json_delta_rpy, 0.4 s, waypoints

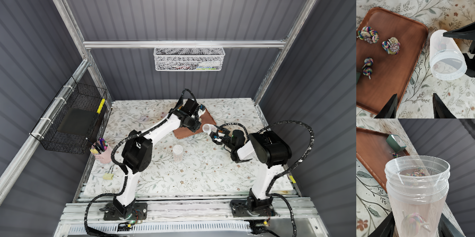R 420 -172 80, 81 55 -21, 51 -47 72, 54. L 414 -56 144, 36 -44 -82, -74 -67 3, 45. Camera -123 55 876, 63 -1 -78, -2 -100 0

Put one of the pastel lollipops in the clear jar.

{"right": {"position": {"x": 0.1, "y": 0.2, "z": 0.3}, "rotation": {"roll": -0.1, "pitch": -0.3, "yaw": 0.2}, "grip": 0.44}, "left": {"position": {"x": 61.8, "y": 40.1, "z": -32.3}, "rotation": {"roll": 1.5, "pitch": 0.2, "yaw": 32.8}, "grip": 0.55}}
